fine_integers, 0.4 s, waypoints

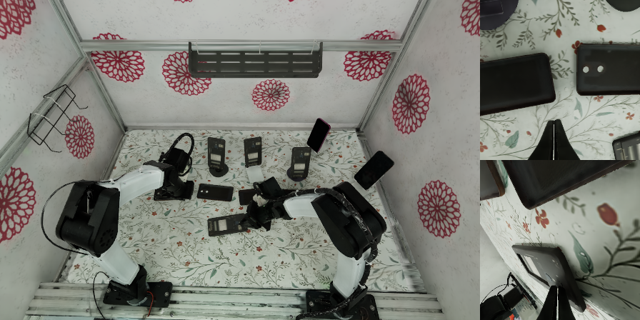R 245 -5 20, -4 70 -71, -24 -70 -67, 1. L 327 219 56, 26 -4 -96, -8 -100 2, 1. Camera -148 -35 867, 63 5 -78, 6 -100 -2
24467,-525,2040,-23565,2632,1595,56,32692,21943,5647,30826,-1218,4112,123

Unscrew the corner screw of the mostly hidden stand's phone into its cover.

24392,-820,1657,-23754,2776,1643,200,34909,23327,3793,30400,-3137,5285,0
